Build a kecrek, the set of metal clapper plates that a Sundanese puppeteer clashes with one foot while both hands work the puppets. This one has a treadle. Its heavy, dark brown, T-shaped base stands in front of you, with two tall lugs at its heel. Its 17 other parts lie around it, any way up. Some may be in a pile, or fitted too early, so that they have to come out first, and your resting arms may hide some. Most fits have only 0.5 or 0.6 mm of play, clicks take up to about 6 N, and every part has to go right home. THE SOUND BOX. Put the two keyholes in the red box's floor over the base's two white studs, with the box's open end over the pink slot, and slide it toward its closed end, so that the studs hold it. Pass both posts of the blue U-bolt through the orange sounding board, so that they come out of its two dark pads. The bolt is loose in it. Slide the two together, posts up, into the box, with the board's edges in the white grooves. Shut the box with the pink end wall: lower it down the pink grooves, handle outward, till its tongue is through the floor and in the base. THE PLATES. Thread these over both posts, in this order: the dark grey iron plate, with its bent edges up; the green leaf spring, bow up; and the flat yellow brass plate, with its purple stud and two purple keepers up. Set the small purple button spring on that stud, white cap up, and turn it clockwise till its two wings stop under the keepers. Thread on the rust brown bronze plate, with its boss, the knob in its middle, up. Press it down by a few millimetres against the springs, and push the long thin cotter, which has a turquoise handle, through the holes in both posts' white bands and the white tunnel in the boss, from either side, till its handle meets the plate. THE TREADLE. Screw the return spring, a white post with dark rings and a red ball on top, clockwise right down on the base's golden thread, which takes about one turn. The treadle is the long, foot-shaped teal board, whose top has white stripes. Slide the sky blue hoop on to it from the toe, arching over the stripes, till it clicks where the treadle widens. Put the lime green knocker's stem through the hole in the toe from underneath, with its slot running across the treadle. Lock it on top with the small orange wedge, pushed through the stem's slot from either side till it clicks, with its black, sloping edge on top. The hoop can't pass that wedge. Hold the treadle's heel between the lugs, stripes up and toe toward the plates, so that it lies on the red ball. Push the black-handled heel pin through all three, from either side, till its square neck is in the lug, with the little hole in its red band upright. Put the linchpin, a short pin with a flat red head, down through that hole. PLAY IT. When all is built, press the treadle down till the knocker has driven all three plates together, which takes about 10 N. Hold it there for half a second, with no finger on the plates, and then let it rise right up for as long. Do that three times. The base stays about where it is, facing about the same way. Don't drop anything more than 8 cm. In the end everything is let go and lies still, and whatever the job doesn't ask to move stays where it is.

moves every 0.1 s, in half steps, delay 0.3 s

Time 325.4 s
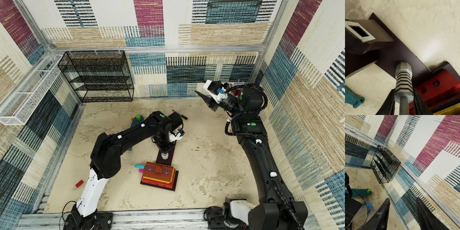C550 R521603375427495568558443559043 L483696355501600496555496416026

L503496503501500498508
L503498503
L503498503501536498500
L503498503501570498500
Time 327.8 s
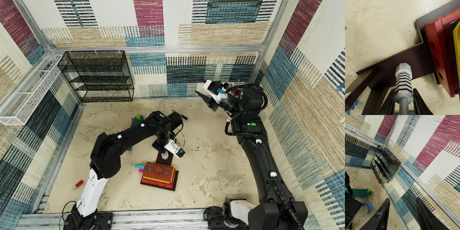C550 R521603375427495568558443559043 L484696356498600496440495420027

L498498499502554501500
L499498502502564501500
L499498502502550501500
L499498502500532500500
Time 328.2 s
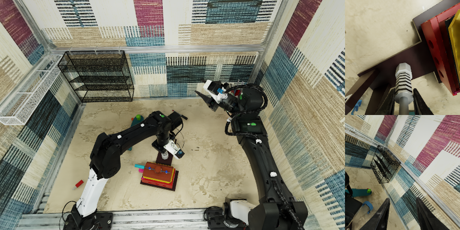C550 R521603375427495568558443559043 L484696356498600496433496426028

L502498501500518500500
L502498501500510500500
hold
hold
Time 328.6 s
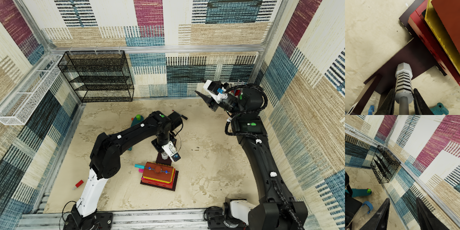C550 R521603375427495568558443559043 L484696356497600497418496442028

hold
hold
L502498501500498500514
L502498501500498500511
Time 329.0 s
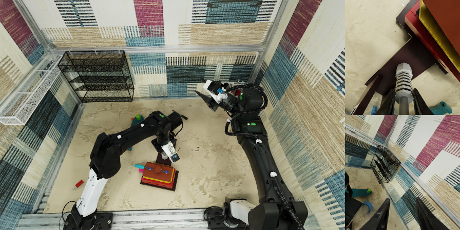C550 R521603375427495568558443559043 L484696356497600497416496446028

L498502499500496500505
L495508493496496502500
L494510492496496502500
L495510491496496502500
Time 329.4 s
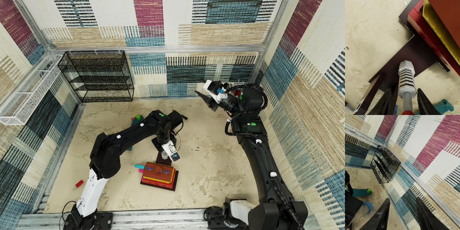C550 R521603375427495568558443559043 L485695357498600499416498446040

L495474491496494502500
L496436492496492502500
L496410499498486496500
L493410502499478494500
L478452498495468493500
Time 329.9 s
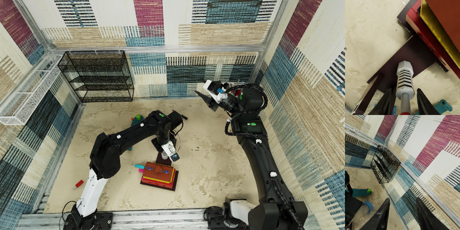C550 R521603375427495568558443559043 L485694357498600499416497446039

L472474505496458489500
L473488514497450485500
L481490523501446477500
L490494531505446473540
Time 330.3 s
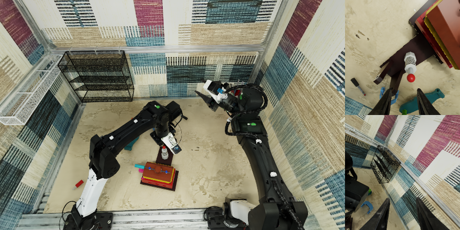C550 R521603375427495568558443559043 L486680358503600503420504440039

L492498532506446471540
L494504539506446471535
L493506543509446471516
L489512548509444471508
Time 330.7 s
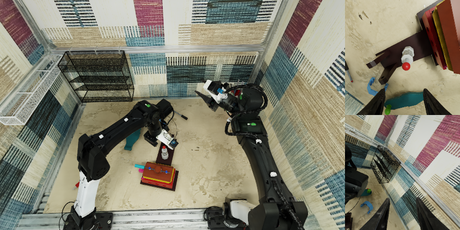C550 R521603375427495568558443559043 L479679360507600504437508423058

L485516550509444471500
L482516553512444471500
L478518555512446471500
L475520555513446472500
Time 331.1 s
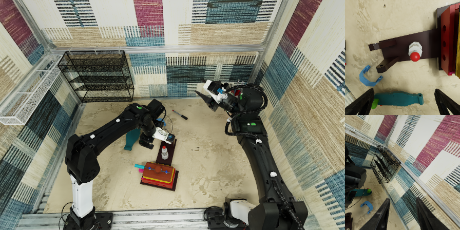C550 R521603375427495568558443559043 L474681364514599510461515409093

L471522557513446472500
L467526556515444473500
L464526556517444473500
L460526555517444473500
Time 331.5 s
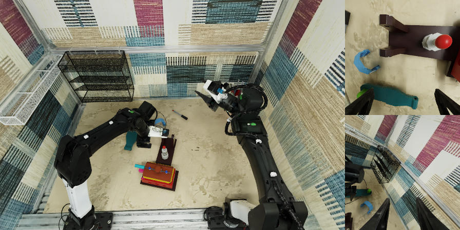C550 R521603375427495568558443559043 L466687369519596519492521402093

L457522555519444474500
L455518554522444474500
L456516549522444474500
L457512545523446472500
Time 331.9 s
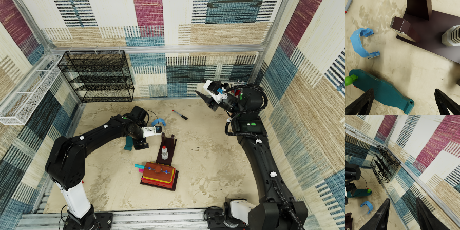C550 R521603375427495568558443559043 L457694373521594527520523405093

L460508545523446472500
L461502540524446471500
L462500539524446471500
L465496536524446468500
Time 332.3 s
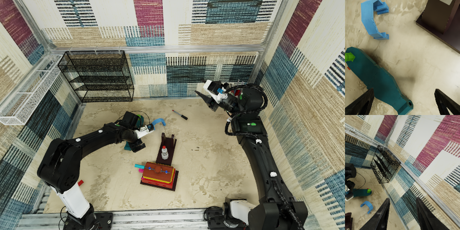C550 R521603375427495568558443559043 L449699374521591535543524413093

L466492534525446466500
L472488531527448465500
L473484529527450465500
L476480529526450462500
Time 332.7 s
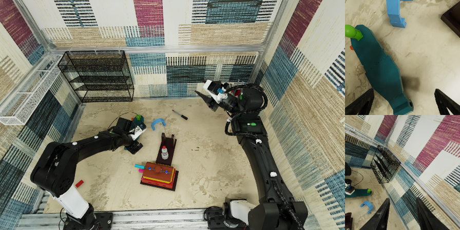C550 R521603375427495568558443559043 L441704375520586547568522430093

L478478529528450461500
L480480530526450459500
L480480533526452459500
L485486543524462468500
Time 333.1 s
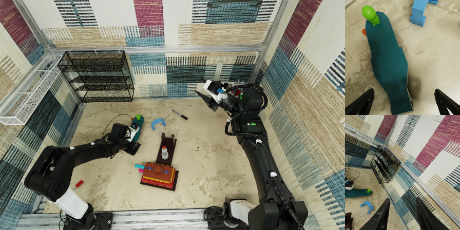C550 R521603375427495568558443559043 L437705374520580557585515449093

L492488548520472475500
L497494550518482484500
L498506543512486489500
L498510537509488492500
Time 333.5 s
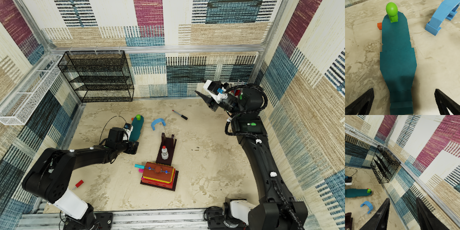C550 R521603375427495568558443559043 L434706374519574565594505467093

L496506539511490493500
L497502541512490495500
L497500541512492495500
L498496537512492495500
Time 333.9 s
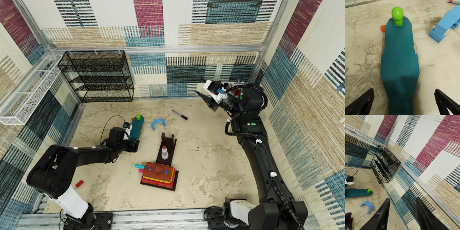C550 R521603375427495568558443559043 L435707378519570568596500473093

L499490533511494496500
L498490530511494496500
L500492528510494498500
L498492527510494498500
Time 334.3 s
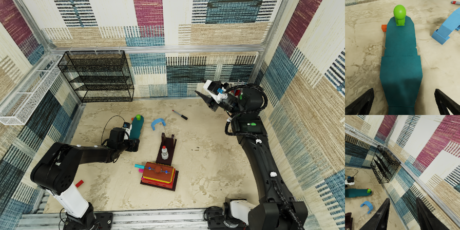C550 R521603375427495568558443559043 L434709379519570569597499474093

L498494522507496498500
L497494516
L498496509
hold
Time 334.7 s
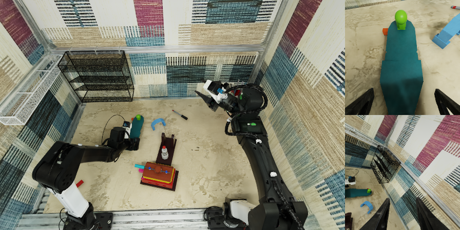C550 R521603375427495568558443559043 L435708382519568571597498476093

hold
L500504497
L500504497
L500504497
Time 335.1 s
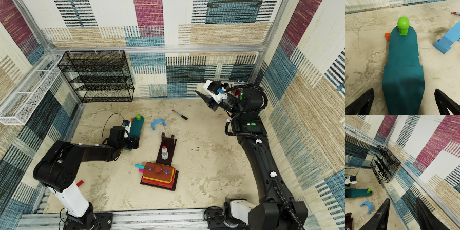C550 R521603375427495568558443559043 L434707383518566573597498477093

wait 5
L502512507
L503520515
L505522522
L504510524
L506498524
L508494525507502498500
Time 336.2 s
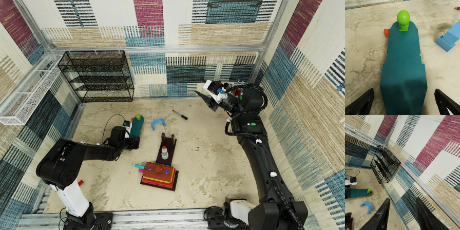C550 R521603375427495568558443559043 L434711384518568571597499477093

L509498523506502499500
L508502522
L507504519
L506498515
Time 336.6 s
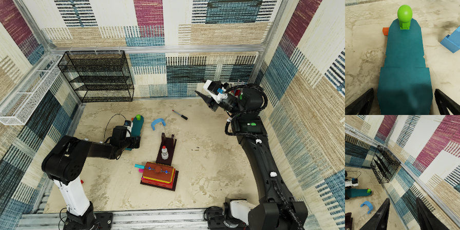C550 R521603375427495568558443559043 L434713386517568571597499478093

L505494512
L504492508
L504492508
L502494507
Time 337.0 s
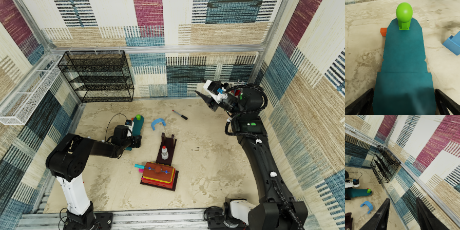C550 R521603375427495568558443559043 L435714388517568571597499478093

L502494507504502498460
L503494505503502500460
L502496504503502500460
L503496503503502500460
L503496503503502500460
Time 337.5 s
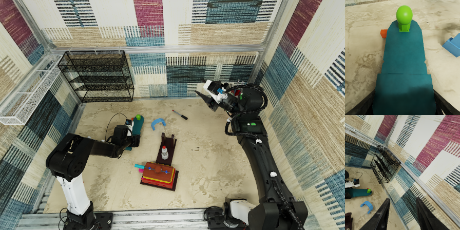C550 R521603375427495568558443559043 L435714389518567572597498478078

L503496503
L502496504
L500496503
L500496503
hold
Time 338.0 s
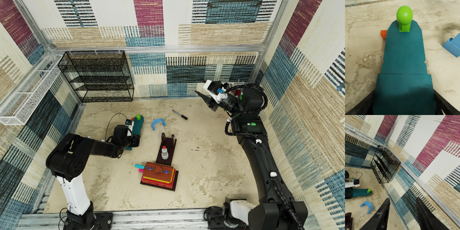C550 R521603375427495568558443559043 L435714389518567572597499477078

hold
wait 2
R496504471511500499487 L502470501
R489508441523498498487 L503444500
R491508433525500498493 L504434498
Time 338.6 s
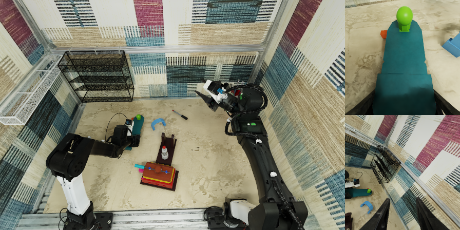C550 R521603375427495568558443559043 L435714389518567572597499477078

R491496430534500497500 L509410495505502497490
R493494434535502498500 L515398492507504495490
R494508435534502497500 L518394484505504494490
R495514434534502497500 L531396479506508490490
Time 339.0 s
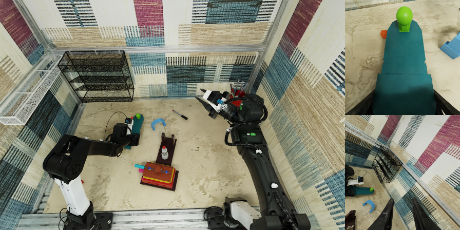C550 R520606367426491567557440556031 L435710389518567572597499477078

R497514435535502498500 L542400475509512486490
R498516433536504501500 L550408471510516482490
R497520435536504501500 L558412471512518479490
R500522435536504501500 L562410469515518476490
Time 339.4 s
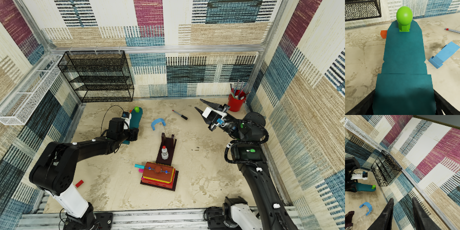C550 R519608356425483564556432547031 L436695389521562575597498475078

R500520440536504501500 L565412469515520476490
R483502473529504503500 L567414467516522474490
R466484503523504504500 L566414464517522473490
R458474525516506503500 L564416464517522473490
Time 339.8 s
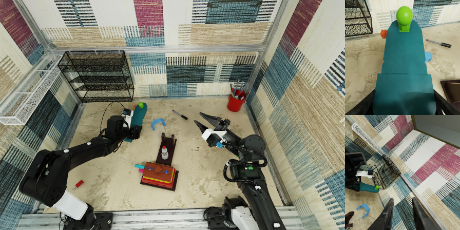C550 R518613344425473560555425536031 L444684386532555577594493466078

R479480532510512503500 L563412459519524471490
R499472517510514503500 L564414454517524470490
R509472508512514505500 L560418453516524472490
R510470498512508505500 L561416449516526472490
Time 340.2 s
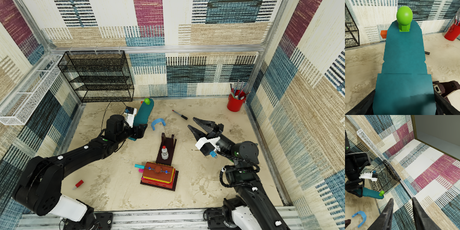C550 R511615343422469555554422532031 L454673383545546577589486456078

R507474498510506503500 L559414445517528470490
R506476499507506504500 L555416447517526473490
R504480498506504502500 L554416441517528473490
R503486497 L553414437517528473490
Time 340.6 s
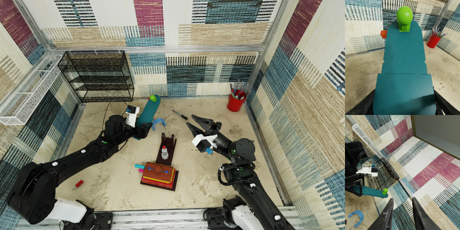C550 R511614345425468557556422529031 L462664378558535573581481445078

R501494498 L548418436515528473490
L548416430516530472490
L546414429516532472490
L542420428513530475490
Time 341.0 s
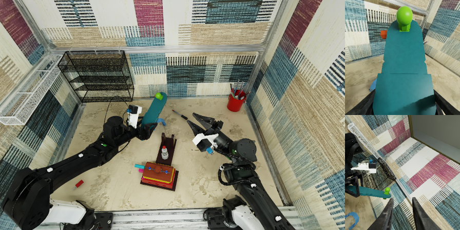C550 R511612345426465558557422525031 L470654372570523568571477434078

L540420424515532476490
L537420419516532474490
L531424422515530476490
L529428415513532475490
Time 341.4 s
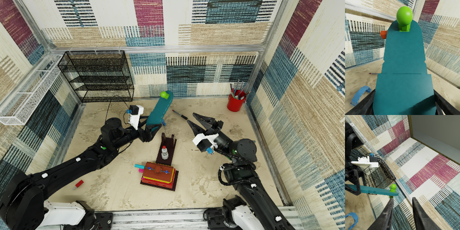C550 R511611345426465558557422525031 L477646365579513560561475425078

L527428411512534476490
L524436416511532478490
L521440413511534478490
L516450412509534479490
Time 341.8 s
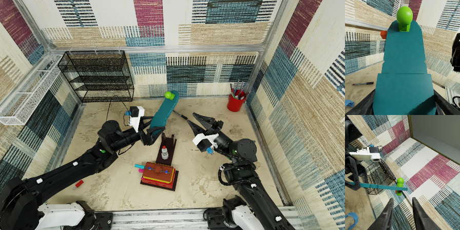C550 R511611345426465558557422525031 L483636355588500547545475414078

L514456415508532481490
L508464434507524485490
L505480444505522488490
L501494452501518490490
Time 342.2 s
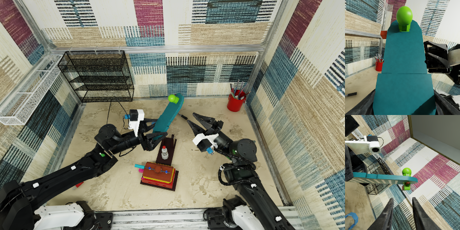C550 R511611345426465558557422525031 L487629345594490533530476408078

L501506452499518492490
L503504456498518493490
L502498460499516492490
L501496464499514492490
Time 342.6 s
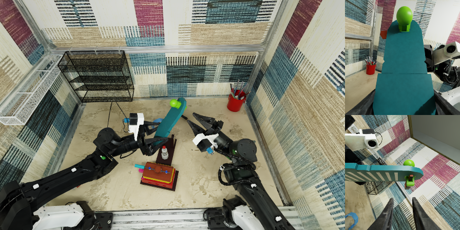C550 R511611345426465558557422525031 L489628339596486524521477405078

L503502466498514493490
L503508469497512495490
L503510471495512496490
L504508477497510497490
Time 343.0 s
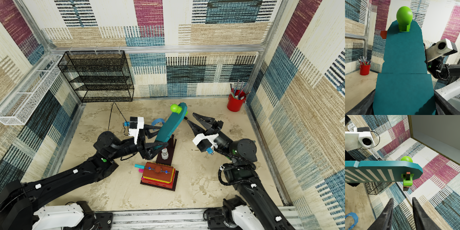C550 R511611344426465558557422525031 L490629335597483519514477404078

L503506481497506497490
L501504483497506497490
L502504486496504499490
L500504487496504499490
